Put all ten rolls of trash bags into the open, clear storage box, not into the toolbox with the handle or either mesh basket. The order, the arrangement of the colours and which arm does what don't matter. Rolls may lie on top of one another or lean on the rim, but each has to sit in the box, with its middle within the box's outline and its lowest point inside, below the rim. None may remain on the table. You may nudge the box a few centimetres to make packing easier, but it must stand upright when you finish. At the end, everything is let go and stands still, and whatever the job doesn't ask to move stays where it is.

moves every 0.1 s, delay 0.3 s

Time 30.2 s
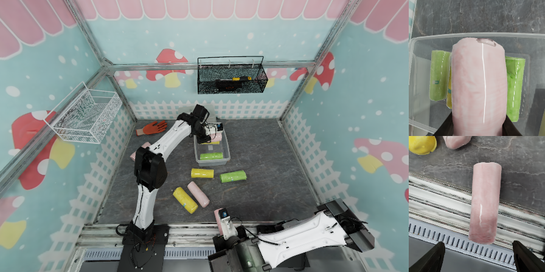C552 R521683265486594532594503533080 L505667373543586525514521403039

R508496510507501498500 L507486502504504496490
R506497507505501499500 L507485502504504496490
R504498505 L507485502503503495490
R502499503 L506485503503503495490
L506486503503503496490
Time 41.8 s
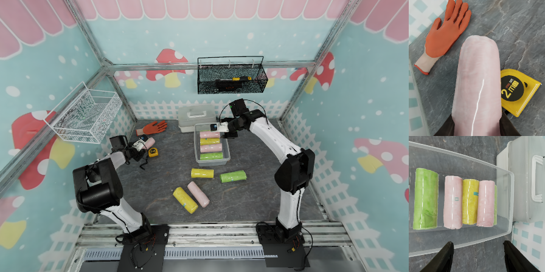C552 R522659379456584531487459590062 L410686370517569571576537446038

R541532421477494504507 L588465488500524490490
R537531425480494505500 L588463488497525490490
R522528439486495505500 L587456490493525491490
R510524453490495505500 L587454490490526491490
R500510472495496505500 L587461487482525493490
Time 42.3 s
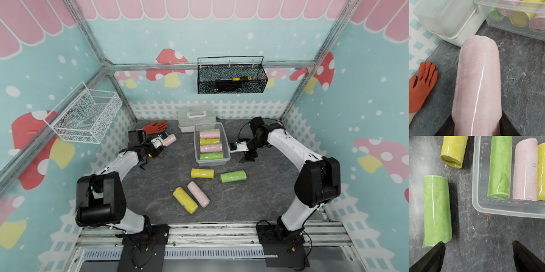C552 R543674353457590503484489598080 L440675368539564566562535430037

R496499485498497504500 L585473482475524496490
R496492492500498504500 L584484478470522500490
R497491491499499503500 L581489474469520502490
R498491489498499503500 L571504472470516504490
R498491489497500502500 L561516470472513505490
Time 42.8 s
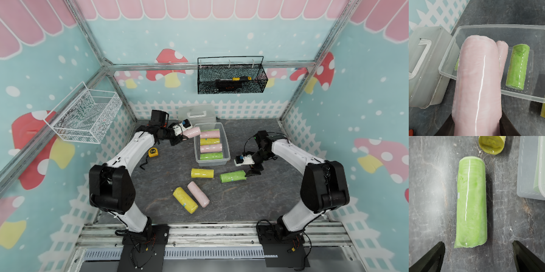C552 R550685338455589490480501598080 L474656370564564543536525410037

R499493489497500502500 L540530472476509506490
R499497490496500501500 L525534477480507505490
R500500492496500500500 L510530482485504504490
R500501495 L504522489490503502490
R500501498 L502509491494502500490
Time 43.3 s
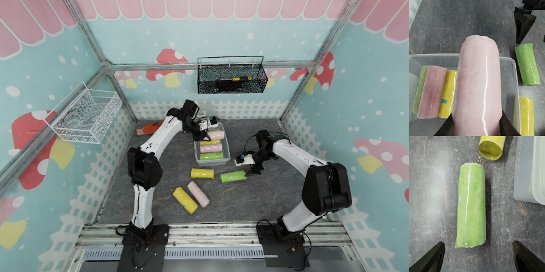C552 R549683338453588491479499598080 L505657366566575506511498401037

L503501492497502499490
L503498493497502498490
L502498493497502498490
L502498493497502498490
L503498493498502499490
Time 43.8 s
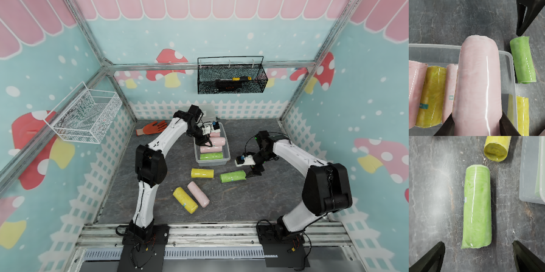C552 R549683336453587488479502598080 L506665364563577498510489401037

L502499494
L501499496
L500499498
hold
hold
hold
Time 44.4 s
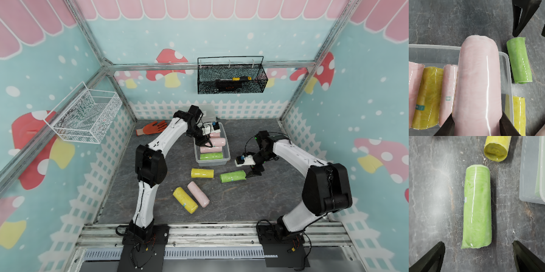C552 R549683336453587488479502598080 L507664363564577496509487401037

hold
R495511500 L498510499500500502490
R489522500 L497520498499501505490
R483535498 L497532496499501506490
R478542498 L497538496500501506490
R479538501 L498543495501501506490
R482532505503503501500 L499536497503501504490
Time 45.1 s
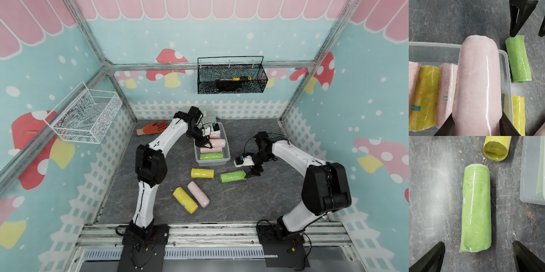C552 R548686335453587488479502598080 L506666362563577494508486401037

R486524506504503501500 L501525501506500502490
R489519506503503501500 L501516503506500501490
R492516505503502501460 L501505505507499501518
R495515504502502500460 L501497506507499501518
R498512502501501500460 L500494505506499501516
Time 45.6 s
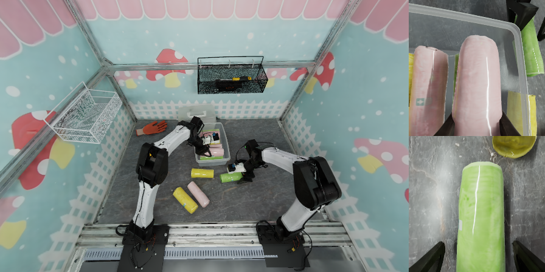C552 R541699333453587487479503598080 L505682358560579489507481402037

R498510501500501500460 L499493503505499502500
R499509500500501500462 L498481503504499502500
R499508500500501500462 L498468505504499502500
R499506500500501499462 L496455504504500502500
R500504500 L494448502504501502500
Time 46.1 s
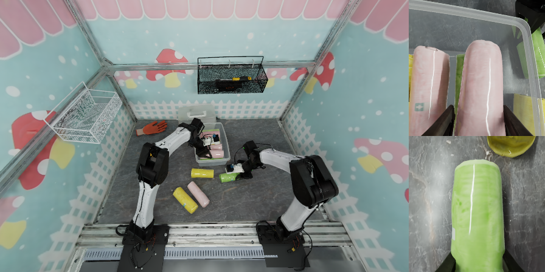C552 R539702335452587489480502598039 L506684359560579491507484402054

R500504499 L479450480504506504500
R500504499 L465453459504512507500
R500487500 L452464438506520509505
R500470500 L443477430508525510505
R499443502502500500490 L437500426508531512512
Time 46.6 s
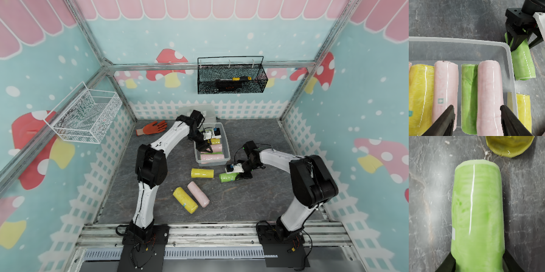C552 R539702335452587489480501598039 L506670358560579493503489401054

R498418505506500500490 L437515428508534512509
R496406511510501501490 L439526430507537511513
R496408512511501501490 L441530431507538509509
R492434524511502500490 L445532434507536507507
R487456538511503499490 L449533435506533506500
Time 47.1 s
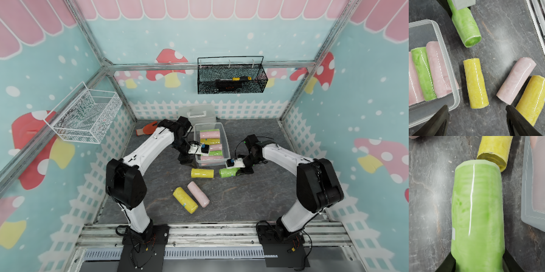C552 R538687338451587492480497598039 L485663332549585483471497404068

R479476556513504500490 L462531450505526504500
R473490571515504500490 L475530465504519503500
R469494579518505501490 L486520484503512502500
R465490585523506502490 L491512494502506502500
R463484587525506503490 L494504499502503502500
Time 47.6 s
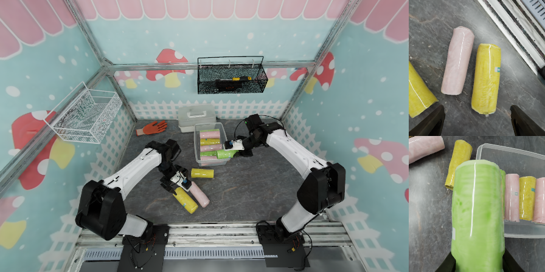C552 R532664351448585507481481596039 L468674308536589471439499421076

R463482588525506503490 L494503497501502503500
R467484582522506503490 L493503496499501503500
R471487575519507502490 L493502495499501503500
R477492560515506502490 L494502495498500503500
R481495549512505502490 L495501495498500502500
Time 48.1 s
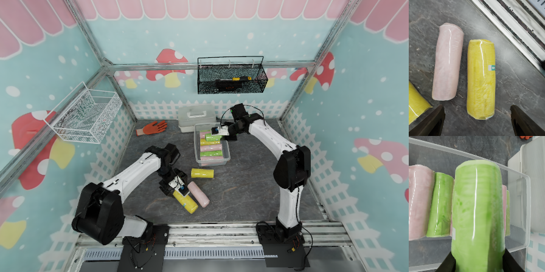C552 R517666384448581527485460591039 L466679306534590472432503427076

R488498534509504501490 L496500496
R492500525508504501490 L498500496
R496497515506503501490 L499499498
R497491511507503501490 L499499498
R497489510506502501490
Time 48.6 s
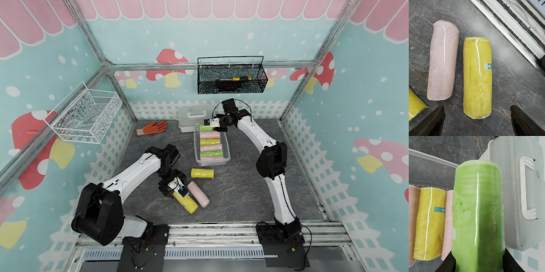C552 R509669403448576538489450586039 L464680305531590471431501428076

R498490509506502501490
R498489508505502501490
R498489508505502501490
R498490507505502501490
R498491506504501501490
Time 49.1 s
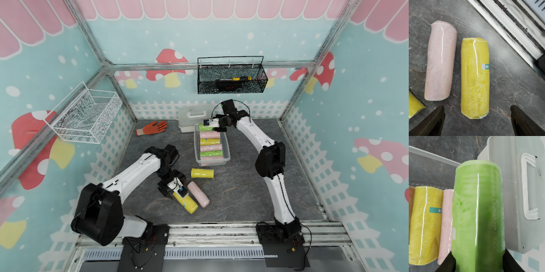C552 R508670405448576540490448585039 L464679304531590470431500428076

R499492504503501501490
R500494502
R500495501
R500495500
R500495500
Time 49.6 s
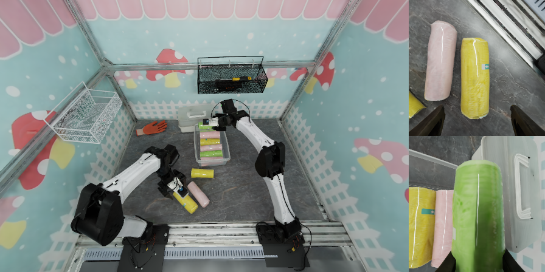C552 R508669407449574543491446583039 L464679304531590470431500428076

R500496500
R500496500
R500497499
R500498499
R500498499
R500498499
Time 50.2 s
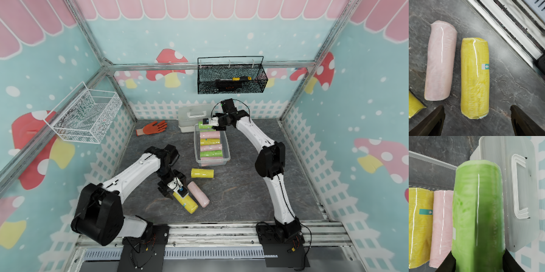C552 R508669407449574544492445583039 L464679304531590470431500428076

R500498499
R500498499
R500498499
R500498499
R500498499
R500498499
R502508504500500497490 L505512497
R504518509500501494490 L509523494
R503526513500501494490 L513535490
R502543514499500494490 L518540491502499500500
R502555511496500494490 L519538496503498499500
R502553510495499495490 L519534499503497499500
R502542508496499496516 L517527503503497498500
R503532506498499496516 L514523502502497499500
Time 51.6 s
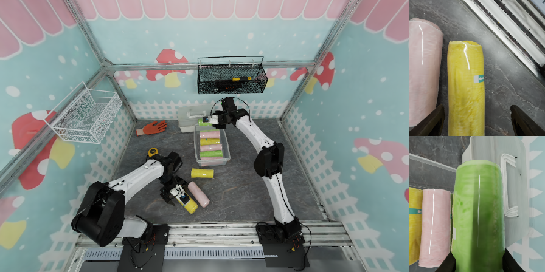C552 R508667410450573547492442581039 L465689299529590468430497429076

R503523504499499497514 L511518503501498499460
R503520503499499497500 L509515503501498499460
R505511495498499497500 L506511502500499499460
R506501486498499497500 L505510501500499499460
R506487478498500497500 L505508501500500499460
